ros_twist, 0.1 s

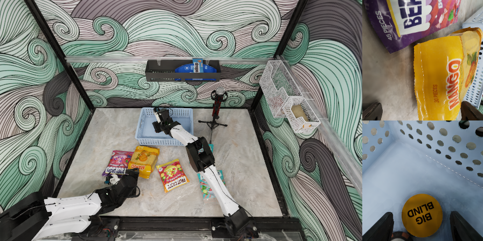R 585 77 32, 64 42 -64, 55 -84 -1, 61. L 218 164 44, 76 -15 -63, 61 -19 77, 85. Camera -118 -74 912, 64 1 -77, 1 -100 0

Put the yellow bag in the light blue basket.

right_twist: {linear: {x: -0.072, y: -0.065, z: 0.068}, angular: {x: -0.02, y: 0.06, z: 0.03}}
right_gripper: {position: 0.061}
left_twist: {linear: {x: 0.027, y: -0.013, z: -0.021}, angular: {x: -0.05, y: 0.00, z: -0.03}}
left_gripper: {position: 0.086}
